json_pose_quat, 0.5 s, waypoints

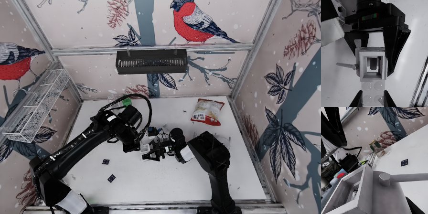R 254 38 128, -27 96 -2, 77 20 -60, 78. L 248 66 213, 8 -27 -96, -97 -25 -1, 27. Camera -97 -62 895, 65 2 -76, 0 -100 -3
{"right": {"position": [0.254, 0.038, 0.128], "rotation": [0.663, -0.590, -0.402, -0.224], "gripper": 0.078}, "left": {"position": [0.248, 0.066, 0.213], "rotation": [0.083, 0.782, -0.607, 0.113], "gripper": 0.027}}

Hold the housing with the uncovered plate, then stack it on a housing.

{"right": {"position": [0.255, 0.036, 0.124], "rotation": [0.666, -0.584, -0.400, -0.235], "gripper": 0.066}, "left": {"position": [0.255, 0.046, 0.201], "rotation": [0.088, 0.786, -0.602, 0.108], "gripper": 0.023}}
